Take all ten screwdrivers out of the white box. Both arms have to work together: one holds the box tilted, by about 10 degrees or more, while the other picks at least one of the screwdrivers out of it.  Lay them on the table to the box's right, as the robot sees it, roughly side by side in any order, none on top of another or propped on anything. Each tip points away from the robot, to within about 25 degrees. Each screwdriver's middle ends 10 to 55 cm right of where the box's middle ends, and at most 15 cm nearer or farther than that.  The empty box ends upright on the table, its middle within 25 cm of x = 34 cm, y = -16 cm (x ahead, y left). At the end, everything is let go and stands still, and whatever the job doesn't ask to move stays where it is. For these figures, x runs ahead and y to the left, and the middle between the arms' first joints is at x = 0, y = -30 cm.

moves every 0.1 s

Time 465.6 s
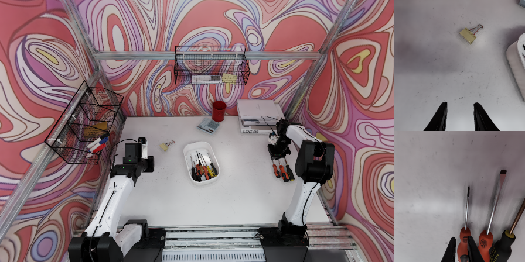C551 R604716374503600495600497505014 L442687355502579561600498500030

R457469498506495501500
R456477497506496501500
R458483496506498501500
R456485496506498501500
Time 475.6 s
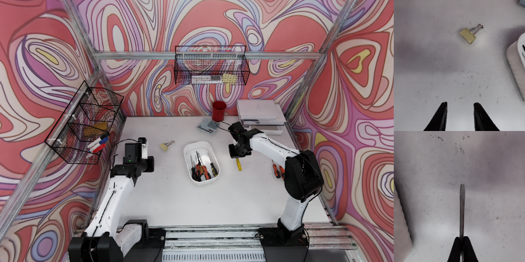C551 R552706375502596528599495510004 L442687355502579561600498500030

R527488512508499503497
R535491510507500503497
R529488511507500503497
R528489512507499503497
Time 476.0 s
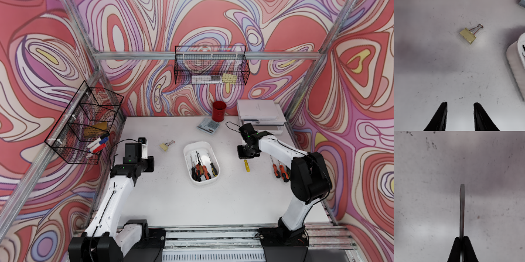C551 R564708375503596528600495507004 L442687355502579561600498500030

R528490512507498503497
R535493511507499503497
R529490511507499502497
R528490512507499502497
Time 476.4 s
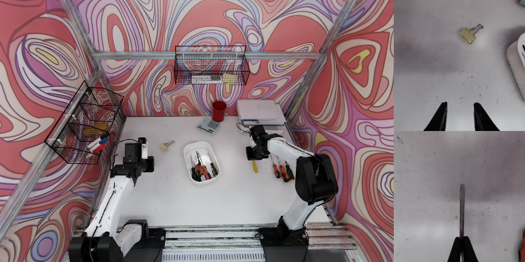C551 R575711374504596527600495504004 L442687355502579561600498500030

R529490513508498502497
R535492512507499502497
R530490511507499502497
R528491513508499501497
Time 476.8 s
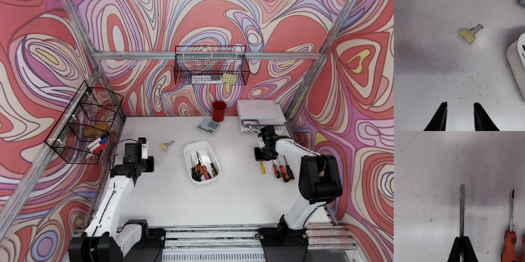C551 R587714374505596527600495501004 L442687355502579561600498500030

R529493513508498502497
R534494513508498502497
R533499514508499501497
R523503514508498500497
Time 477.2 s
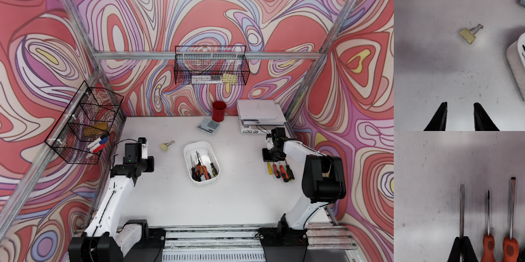C551 R597716374505596528600495497004 L442687355502579561600498500030

R511503514507496501497
R504506513506496501497
R502507512505497501497
R501509509504498501497
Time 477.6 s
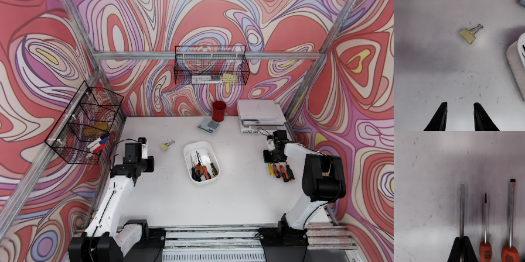C551 R599720375505595530600495499004 L442687355502579561600498500030

R501507509503498501497
R501503510503498501497
R501501510503498501497
R501501507502498501497
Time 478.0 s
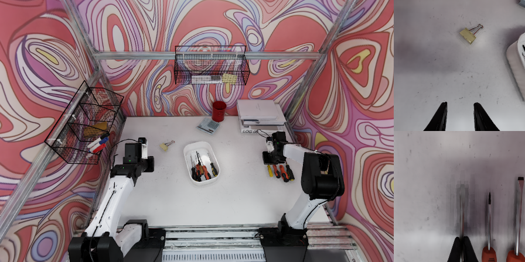C551 R599722375505595529600495499004 L442687355502579561600498500030

R500503505
R500503503501498502497
R500502504
R501498507
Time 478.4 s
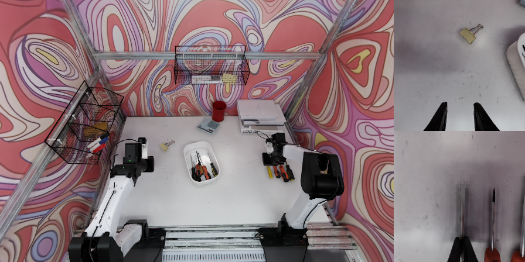C551 R599724373504596528600496500004 L442687355502579561600498500030

R501497508502499501497
R502497508
R502497508503499501497
R501496508503499501497
R501496508503499501497
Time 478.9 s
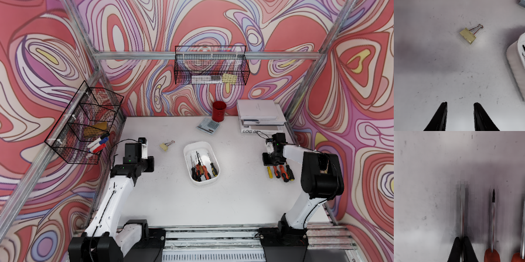C551 R599724374504596528600496500004 L442687355502579561600498500030

R501496507
R500496507
R500496506
R500496505
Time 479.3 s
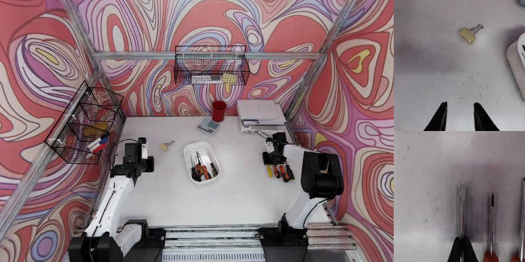C551 R599724375503595530600497501004 L442687355502579561600498500030

R500498503
hold
hold
hold
R500499500500500500514
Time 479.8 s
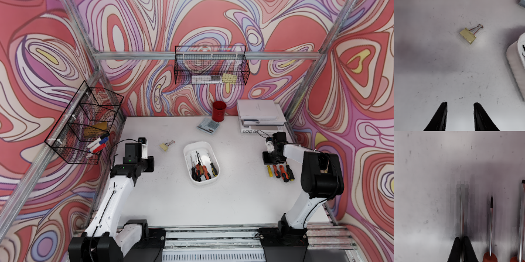C551 R599724375503595530600497501005 L442687355502579561600498500030

R500500500500500500509
R500492500500500500506
R500484499
R492470499
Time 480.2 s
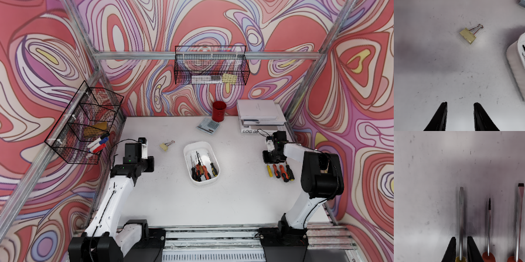C551 R599722376503595530600497501013 L442687355502579561600498500030

R485458496499499500500
R471460494499498500500
R461468493
R457481489496499499500
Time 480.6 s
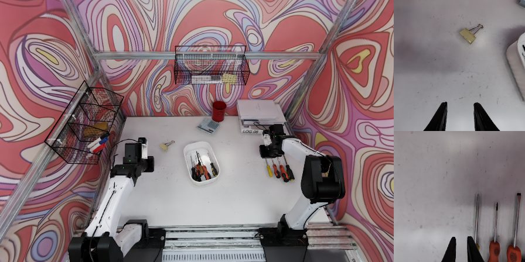C551 R589711378500595532600498506013 L442687355502579561600498500030

R458489487495501499500
R461490490496502498500
R462491492497502498500
R474494493498503498500
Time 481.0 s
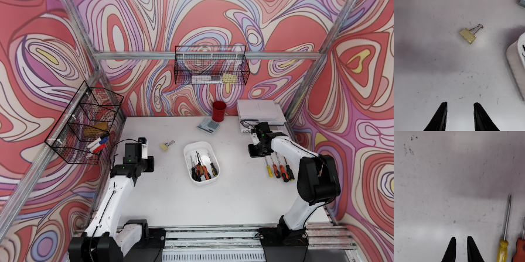C551 R574707377498595531599499511013 L442687355502579561600498500030

R474497493497503498500
R471499493496503497500
R465498495496502497500
R471499494497502497500
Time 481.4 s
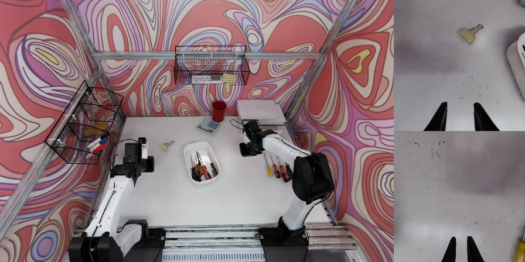C551 R562706378497595530599499513013 L442687355502579561600498500030

R473499493497503497500
R472499493497503497500
R466497495497502496500
R473499494497502497500
